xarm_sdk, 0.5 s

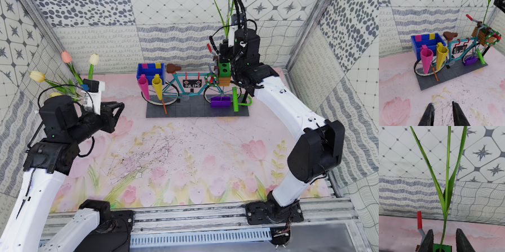R 520 -167 360, 97 5 -24, 6 -100 3, 22. L 289 206 320, 79 -47 -38, -45 -88 16, 19. Camera -117 2 858, 51 -2 -86, -5 -100 -1
right.set_servo_cartesian([519.9, -166.8, 360.3, 172.3, -76.1, 11.2])
right.set_gripper_position(213)
left.set_servo_cartesian([288.5, 206.5, 319.7, 157.6, -65.5, -6.4])
left.set_gripper_position(181)

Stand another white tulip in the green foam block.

right.set_servo_cartesian([510.2, -170.0, 370.9, 174.0, -77.3, 9.2])
right.set_gripper_position(210)
left.set_servo_cartesian([288.4, 206.4, 319.6, 157.9, -65.5, -6.6])
left.set_gripper_position(189)
